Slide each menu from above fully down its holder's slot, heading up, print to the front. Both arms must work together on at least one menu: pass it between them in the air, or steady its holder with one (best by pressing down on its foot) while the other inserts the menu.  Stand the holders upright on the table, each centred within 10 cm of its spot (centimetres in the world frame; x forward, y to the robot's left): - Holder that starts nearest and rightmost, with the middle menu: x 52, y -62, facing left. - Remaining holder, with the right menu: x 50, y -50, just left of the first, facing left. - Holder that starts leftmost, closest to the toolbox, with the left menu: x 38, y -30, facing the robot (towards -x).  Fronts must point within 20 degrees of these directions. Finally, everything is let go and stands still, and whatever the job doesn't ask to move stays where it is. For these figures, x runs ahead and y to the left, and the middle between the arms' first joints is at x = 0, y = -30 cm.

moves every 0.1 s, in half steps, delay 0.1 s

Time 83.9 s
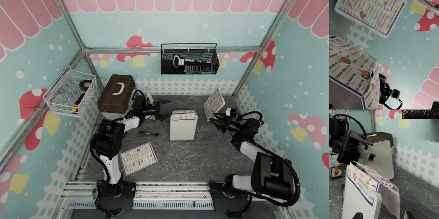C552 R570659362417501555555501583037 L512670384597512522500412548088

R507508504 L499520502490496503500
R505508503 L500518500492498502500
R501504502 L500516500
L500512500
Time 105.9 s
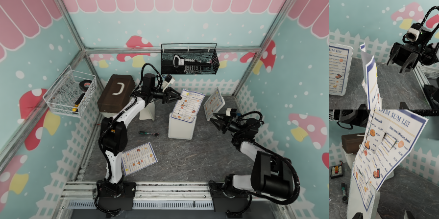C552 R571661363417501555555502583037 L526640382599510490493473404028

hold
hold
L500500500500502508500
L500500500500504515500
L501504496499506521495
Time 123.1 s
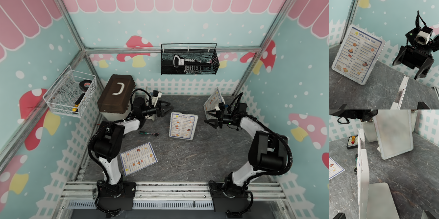C552 R566676371408528526531513594069 L514661384594501534531458415064

R472530429463462493500 L458548544481414520506
R480514435471476500500 L445556540482414524500
R486504448478486504500 L426566533483414529500
R489500466485492504500 L414570527484416533500
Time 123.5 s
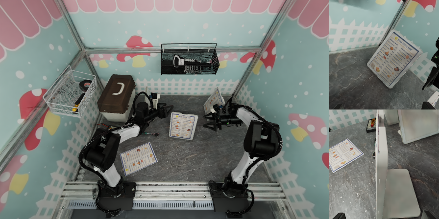C552 R564679366407534510518521596069 L509664387577511563560455434069

R491500475486496504500 L396572522485416537500
R491502484486498504500 L386574514486418541500
R492502488486498504500 L374576507487420543500
R495502491490498503500 L366576501485422545500
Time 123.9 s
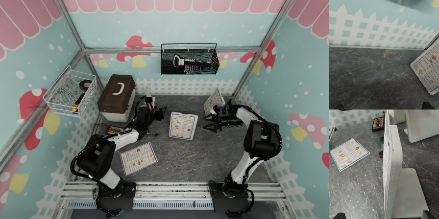C552 R563679363406534507516524596069 L494673388541527587588464470069

R498502494492500502500 L381566495488434541500
L398554492490444538500
L433538491493464527500
L461524494495478520500
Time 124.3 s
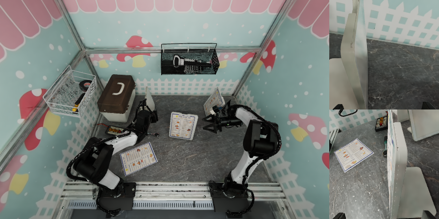C552 R562680362406533505515527595069 L479680388512535593597477496069

L482516495497490513500
L490514494498494509500
L496512495498498507500
L496512495498498507500
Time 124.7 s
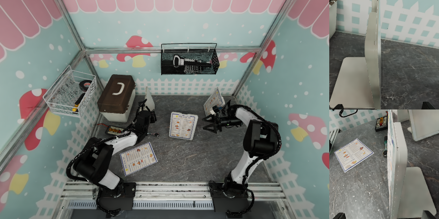C552 R562680362406533505515527595069 L476681388505536593598481502069

L498510494498498507500
L501508496
L501506498
L500506500
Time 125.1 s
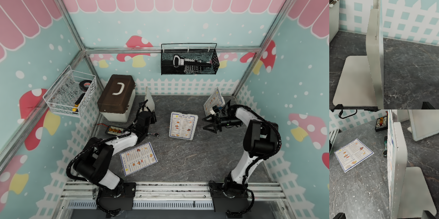C552 R562680362406533505515528595069 L476681387503537593599484503069

L498504501
L500504500
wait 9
R482506509 L489504536
R463512516500496500500 L478506572500496500500
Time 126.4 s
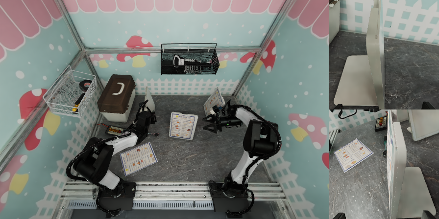C552 R562680363406534506516527595069 L476682387503537593599485503069

R448518522 L483502569
R441520526502494501500 L494484547505500496500
R446522523 L510476537509504495496
R448520520 L513480548509506495500
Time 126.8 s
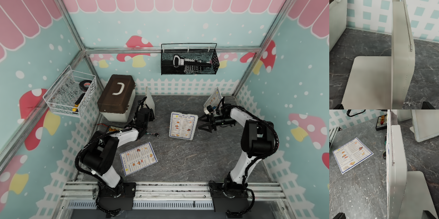C552 R555683365406535502512527595069 L472686394499541591599487507069

R459516515501502502482 L514484552509504495483
R466504513503502503482 L511486547509504495485
R481492515507502502460 L505480534509502495460
R489490511507502502460 L505472526509502495460
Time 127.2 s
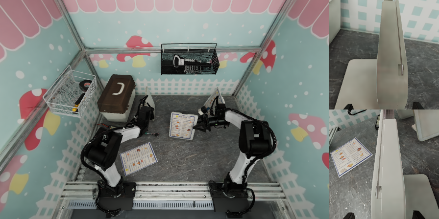C552 R549687366406535501512530595044 L473688399500541591599487506044

R493490506505502503463 L506470521509502495464
R494490502505500503483 L503474518509502495484
R493492498502500501489 L498478517507500496489
R493492498501498502489 L498478517508500498489
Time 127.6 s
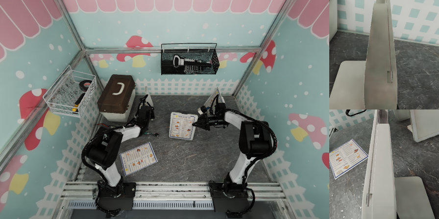C552 R548687367406534503514528595012 L474688400502540592599485505012

R495492497501498502489 L500478516508500498489
R495482497 L501468512508500498490
R496472499 L502458508508500498490
R498454501 L502442508507500496490
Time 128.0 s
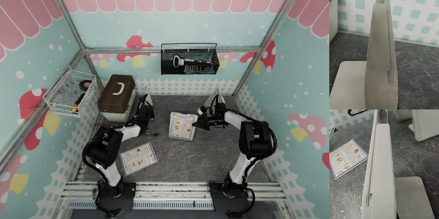C552 R548687367406534503513528595012 L474687401501540592599486505012

R499438502 L502426506507500496490
R500428506507500502490 L501414504509500495490
R500424506509500504490 L502406501511500495490
R499442504507500504490 L502410501515500494490
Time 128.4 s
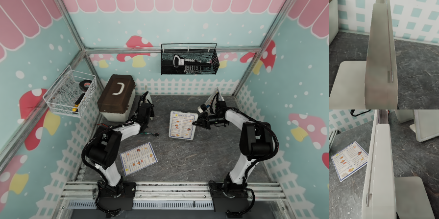C552 R548681366406535502514530595012 L474685402501544590599487505012

R499460504505500503490 L502420501515500494490
R499474504 L502432501515500494490
R500478506505498503490 L502440501515500494490
R500476508507498504490 L503436503517500493490
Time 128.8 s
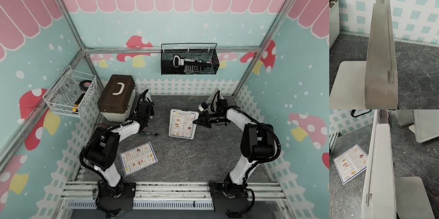C552 R548678366406535502514531594012 L473683401501545589599488506012

R499476511509498504490 L503432503519500493490
R500482508509498504490 L503436503517500493490
R499488504507498504490 L504450505515500494490
R499492502 L505470505509500495490
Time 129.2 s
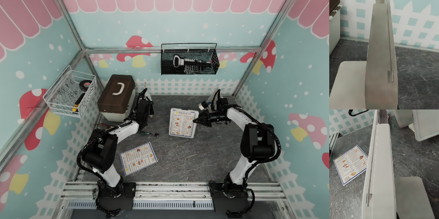C552 R547676367406535503514529595012 L473677401501541591599486505012

R501494502 L503492503
R501494502 L502504501
R500494500 L500506500
R500496500 L502506499
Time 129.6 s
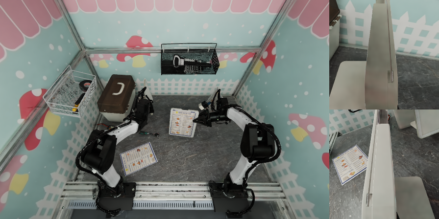C552 R547675367406535503513527596012 L474674402502538593599484504012

L500506500
L500506500
L500506500
L500506500
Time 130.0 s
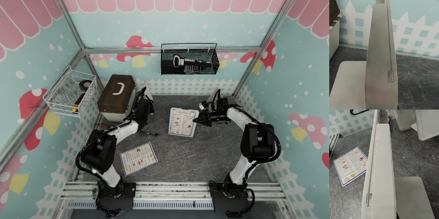C552 R547675367406534503512527596012 L474674402502537593599484504012

L500506500
L498506501
L500506500
L500506500
L500506500
L498506501
L500506500
L500504500
R501500510498510494490 L505504496497510503490
R501498520499518490490 L509502494495518504490
R507496540501532481490 L523502485492536508490
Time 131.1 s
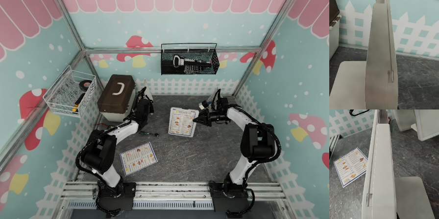C552 R547675368406533504515529595012 L474674402504538593599484502012

R511492557505546472490 L529500478489550511490
R512492575506556469490 L536498465485562514490
R513496588507564471490 L541492454485568514490
R520502598508572477490 L547486446489572513490
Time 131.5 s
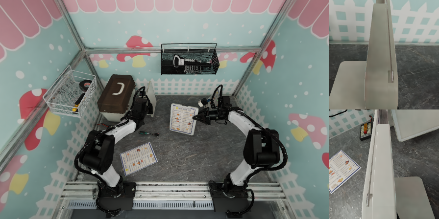C552 R547674373412543520535528589012 L477676400521545587598488482012

R526502603509576479490 L550484441491574511490
R531494606514580484490 L553484436492576508490
R534480609519582487490 L551484430494576508490
R539472605525582491490 L549484422495578505490
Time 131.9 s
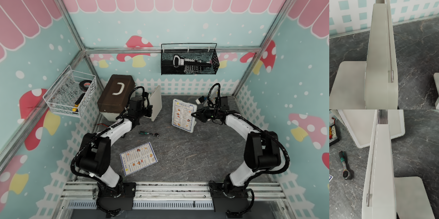C552 R548680383425552541561529574012 L482677394544551574588491454012

R545462604528584495490 L548484417494578502490
R550460598531586498490 L548482410496580499490
R554460593531588500490 L547482404496580495490
R560462585532590504490 L545484397495580491490
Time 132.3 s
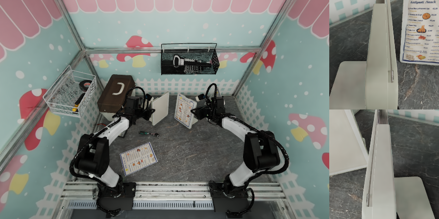C552 R549681391441553561580527554012 L486678386563554555570491429012

R568464581534592503490 L543486391494580487490
R574466573535592505490 L541488385495580483490
R578468566535594507490 L538488382494580477490
R575466556535586507490 L537494378490580472490
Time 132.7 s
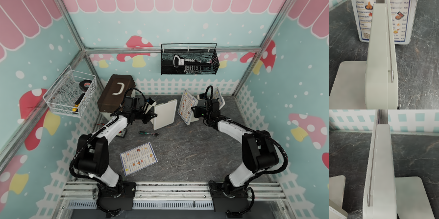C552 R552682396459549577591526532012 L490677377577552536547490412012

R573466549535576505490 L535498377487578468490
R564464539530560504490 L531500386485568467490
R558462532527548501490 L526496396483558467490
R549460526527538501490 L519486418484542471490
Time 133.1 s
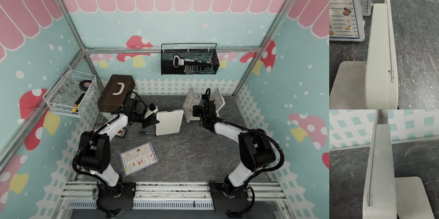C552 R556683400477546586596526511012 L494679364588546508515488402012

R542460524527532499490 L514478438482528474490
R537460523527528499490 L511476449484520478490
R535460522525528500490 L510478454480516479490
R533458522525526500490 L509478456480514481490
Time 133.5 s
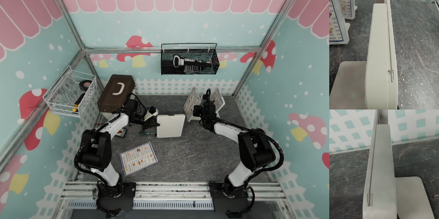C552 R557683400480545587596526508012 L495679362590544503509490401012

R530458521522522498490 L509480456478514481490
R526458520520518499490 L508480461478512481490
R521460517518514499490 L508482467481510484490
R514466513516510500490 L507486473484508486490
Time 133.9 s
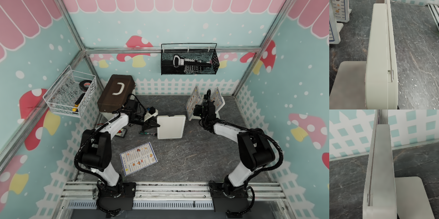C552 R560681402487540591597525502012 L496678359591541498505486401012

R509474510513508501490 L505488480487506489490
R505482505506504500490 L503492487492504492490
R501492502 L502494493495502495490
hold
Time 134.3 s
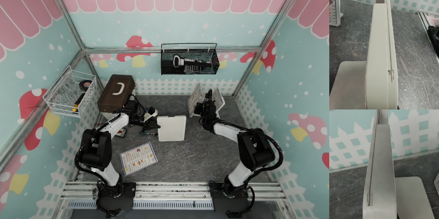C552 R562678403491535593597525500012 L496677357593536494501481402012

hold
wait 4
R498514499 L499516502
R498528499 L498532501
R498540499 L498542501
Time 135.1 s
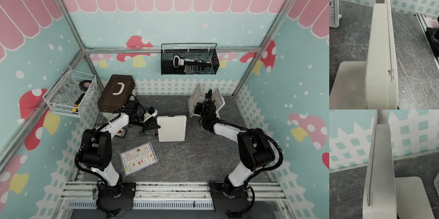C552 R562678403491536593597525500012 L497677357593535494501481402012

R498550499 L498550499
R498548499 L497546497
R498536499 L499538496
R498518501 L497526497
